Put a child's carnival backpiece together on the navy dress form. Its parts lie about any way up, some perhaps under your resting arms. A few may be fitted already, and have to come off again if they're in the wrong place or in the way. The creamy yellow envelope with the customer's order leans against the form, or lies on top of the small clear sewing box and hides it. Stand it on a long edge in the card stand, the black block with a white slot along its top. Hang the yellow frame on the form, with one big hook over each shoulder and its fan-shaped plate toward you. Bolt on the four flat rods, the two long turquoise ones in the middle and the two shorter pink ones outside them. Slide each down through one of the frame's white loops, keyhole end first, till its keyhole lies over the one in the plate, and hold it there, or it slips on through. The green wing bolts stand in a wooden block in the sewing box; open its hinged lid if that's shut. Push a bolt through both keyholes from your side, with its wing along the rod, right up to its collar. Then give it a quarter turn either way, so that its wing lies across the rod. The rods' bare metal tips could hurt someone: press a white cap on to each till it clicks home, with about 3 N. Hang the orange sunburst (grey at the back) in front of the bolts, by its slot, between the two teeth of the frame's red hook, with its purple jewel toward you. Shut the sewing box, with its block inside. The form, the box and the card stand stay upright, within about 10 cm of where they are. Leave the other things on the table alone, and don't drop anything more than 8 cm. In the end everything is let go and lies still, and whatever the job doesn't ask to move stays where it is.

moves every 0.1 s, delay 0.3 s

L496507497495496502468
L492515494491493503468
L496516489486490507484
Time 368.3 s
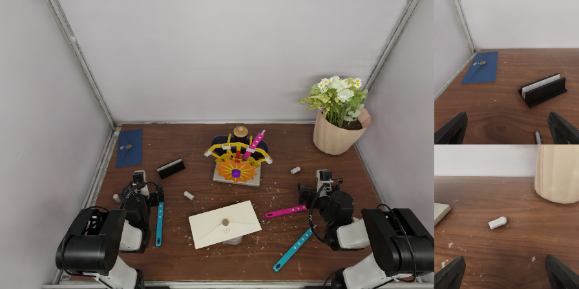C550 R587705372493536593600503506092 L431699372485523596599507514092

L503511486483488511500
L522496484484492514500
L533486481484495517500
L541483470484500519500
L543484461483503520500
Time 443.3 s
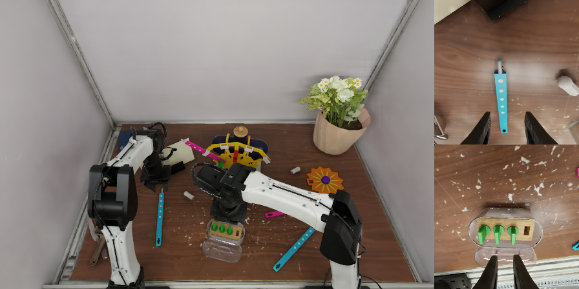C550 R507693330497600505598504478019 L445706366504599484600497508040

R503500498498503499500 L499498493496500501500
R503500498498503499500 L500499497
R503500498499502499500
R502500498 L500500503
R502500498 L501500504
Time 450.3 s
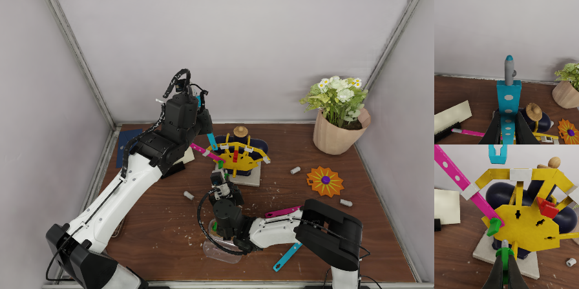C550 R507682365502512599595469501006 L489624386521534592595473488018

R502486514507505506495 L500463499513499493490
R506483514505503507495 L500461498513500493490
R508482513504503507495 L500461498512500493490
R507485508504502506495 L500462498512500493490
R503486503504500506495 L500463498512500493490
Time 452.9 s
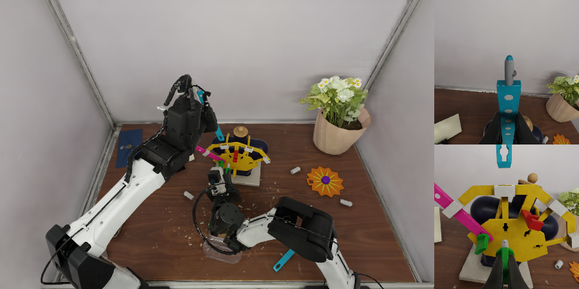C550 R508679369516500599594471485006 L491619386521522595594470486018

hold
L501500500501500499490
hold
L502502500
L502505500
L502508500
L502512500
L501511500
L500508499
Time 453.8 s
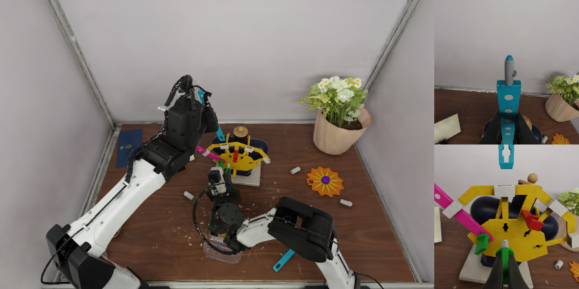C550 R508679369516500599594471485006 L492619386522522595594469485018

L498504499
L497502499
L496499499
L496498499
L496499499
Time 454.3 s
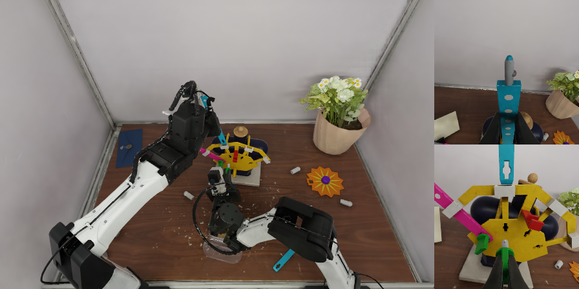C550 R508679369516500599594471485006 L493624386523523595594470485018

L496499498
L497497498
L497495498
L498495498
L499498499
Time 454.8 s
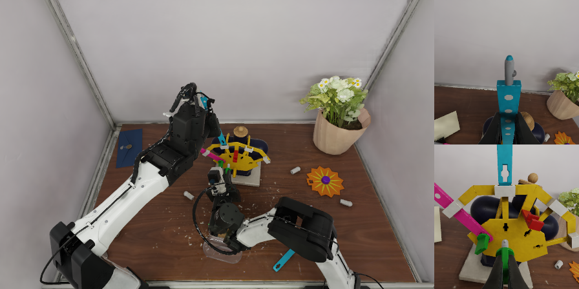C550 R508679369516500599594471485006 L493625386522523595594470485018

hold
L501502501
L501502501
L501502501
L501502501
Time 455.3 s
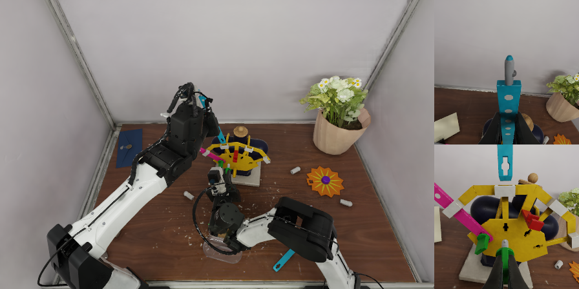C550 R508679369516500599594471485006 L492623386521521595594469485018

L501502500
L501502500
L501502500
L501502501
L501502500
L501502500
L501502501
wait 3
L500502500
hold
L499502500
L498502499
L499503499
L499504499
L500506499
L500507499
L501506499
L501504499
L501503499
L500503499
hold
L499499498
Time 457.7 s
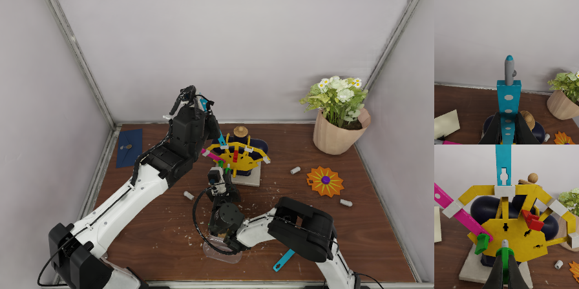C550 R508679369516500599594471485006 L493626386522522595594469486018

L499498498
L499497498
L499497498
L498497498
L498496499
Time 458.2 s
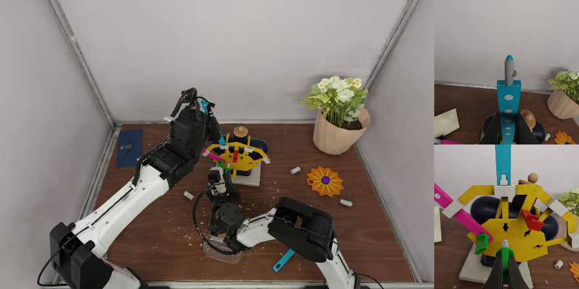C550 R508679369516500599594471485006 L493627386522523595594469486018

L498495498
L498494498
L498495499
L499496499
L499498500
hold
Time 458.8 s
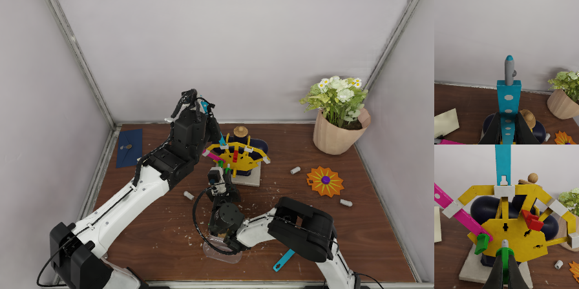C550 R508679369516500599594471485006 L493628386522522595594469486018

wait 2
R500500502 L501500501501501500490
R500500503500499500495 L502499501502500499490
R500500505 L504506501
R500499507 L507512501
R500499507 L509519500
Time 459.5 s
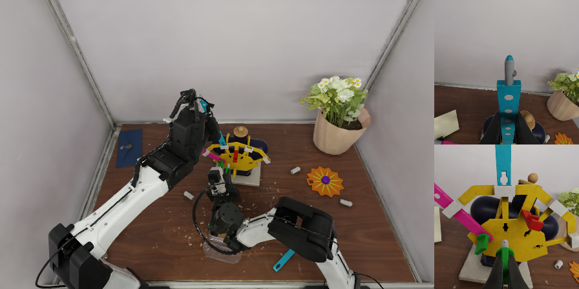C550 R508679369516500599594470485006 L493627385521521595594469486018

R500498507 L510521500
R500497507 L510522501
R499497507 L509521501
R500496507 L510523502
R500496506 L510526502500500499490
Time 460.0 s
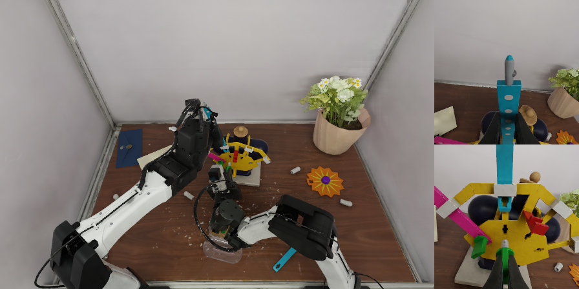C550 R509679371516500599594468485006 L495634385522521595594469485018

R500497503 L510524502499500500490
R499496501 L509523502497500501490
R499496500 L507518503
R499496500 L506515503
R499496500501500503495 L505513503
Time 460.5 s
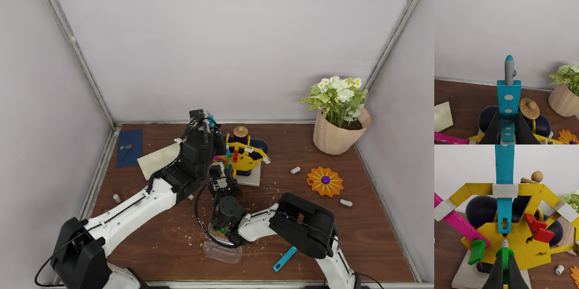C550 R509680373516500599594468485006 L497641384522519596594469484018

R499495500 L505513503
R500496500 L505513503
R500497500 L505513503
L504511502
L502506501
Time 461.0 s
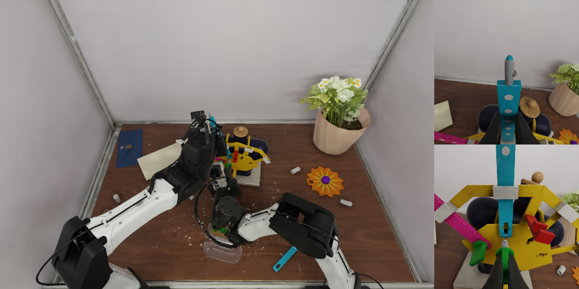C550 R509679374515500599594470486006 L498642384522519596594469484018

hold
hold
hold
hold
R500501501
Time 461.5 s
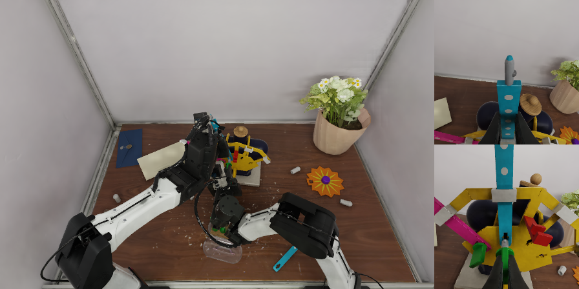C550 R509679374515500599594471486006 L499645385522522595594470485018

R500501503
R500501504
R501502507500499499495
R501503509
R500504508
R500503508
R501502510
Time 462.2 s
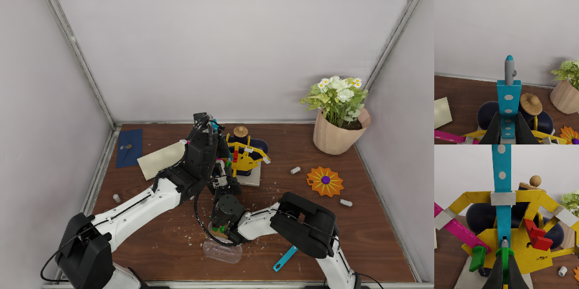C550 R509678375515500599595471485006 L499645385522522595594469485018

R501502510
R501502510
R501502511
R501502511
R501501511
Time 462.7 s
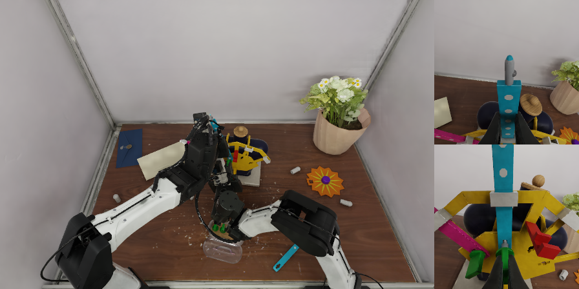C550 R509678377515500599594470486006 L499645385522522595594469486018

R502501509501501501495
R501500507
R501501506
R501501505
R501501505
